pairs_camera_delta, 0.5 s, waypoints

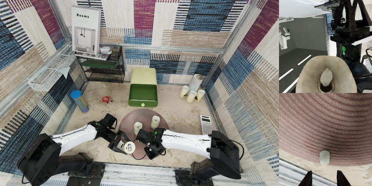R 82 362 707, 0 67 75, 85 -39 35, 38. L -60 287 616, 87 42 -26, 50 -72 48, 52. Camera 817, 1 -66 -75

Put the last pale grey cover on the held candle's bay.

R: position x=-6 y=+3 z=+11 rotation rx=+0.5 ry=-1.1 rz=+0.5 grip=+1 | L: position x=+0 y=+0 z=+0 rotation rx=+0.2 ry=+0.1 rz=-0.1 grip=-41
